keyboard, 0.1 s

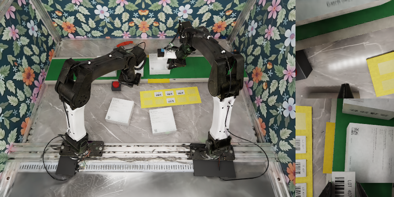R 110 711 593, -44 89 7, -7 -12 99, 28. L -92 770 504, 1 100 8, 97 1 -24, 0. Camera 838, -1 88 48, 100 1 0

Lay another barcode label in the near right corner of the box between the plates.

R> a4 f5 w8 x5 L> a19 f1 w8
